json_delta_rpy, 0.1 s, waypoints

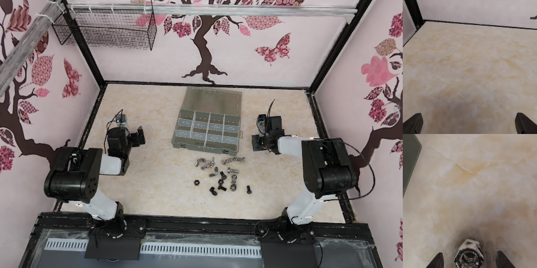R 379 -250 34, 55 9 -83, 16 -99 0, 48. L 387 321 93, 91 10 -39, 12 -99 1, 88. Camera -161 0 897, 55 1 -83, 3 -100 0

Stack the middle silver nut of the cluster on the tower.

{"right": {"position": {"x": -21.5, "y": 0.9, "z": 35.9}, "rotation": {"roll": -6.8, "pitch": 4.2, "yaw": 8.3}, "grip": 0.55}, "left": {"position": {"x": 0.1, "y": 0.1, "z": 0.2}}}
